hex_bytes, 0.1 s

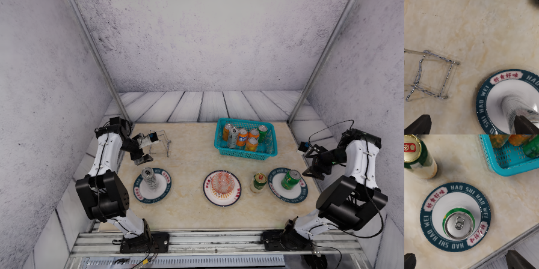R 461 656 401, -33 90 28, 49 -9 87, 88. L -266 670 488, 42 85 33, 36 18 -92, 82. Camera 875, -1 75 67, 100 1 0

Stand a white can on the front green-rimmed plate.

80080080080080080000E82B77B8428357A185886A
